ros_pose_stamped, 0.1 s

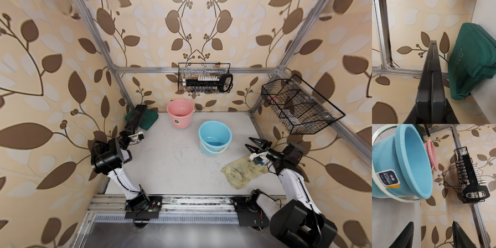R 274 -295 227, 70 71 -11, 26 -11 96, 47. L 443 459 143, 99 -10 2, 1 -9 -100, 23. Camera -55 64 798, 63 1 -78, 1 -100 0
right_pose: {position: {x: 0.2742, y: -0.2953, z: 0.2273}, orientation: {x: 0.370, y: 0.647, z: 0.645, w: 0.170}}
right_gripper: {position: 0.0471}
left_pose: {position: {x: 0.4433, y: 0.4592, z: 0.1433}, orientation: {x: -0.493, y: 0.499, z: -0.548, w: 0.455}}
left_gripper: {position: 0.0230}

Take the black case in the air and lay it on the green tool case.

right_pose: {position: {x: 0.2828, y: -0.2944, z: 0.2168}, orientation: {x: 0.337, y: 0.651, z: 0.648, w: 0.205}}
right_gripper: {position: 0.0461}
left_pose: {position: {x: 0.4722, y: 0.4666, z: 0.1353}, orientation: {x: -0.486, y: 0.489, z: -0.522, w: 0.501}}
left_gripper: {position: 0.0000}
